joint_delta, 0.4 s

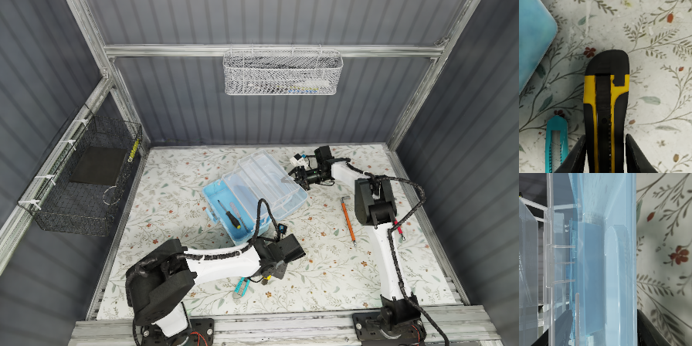R joints 10 150 118 -35 -71 15, 499 -49 50, -6 95 -30, 16 -28 -94, 53. L joints -64 93 54 -33 -16 -38, 187 28 45, 37 -13 -92, -40 -91 -3, 33. Camera -120 84 879, 63 -3 -77, -4 -100 1

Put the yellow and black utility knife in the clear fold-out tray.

R502499500499501499496 L532453750233510489467
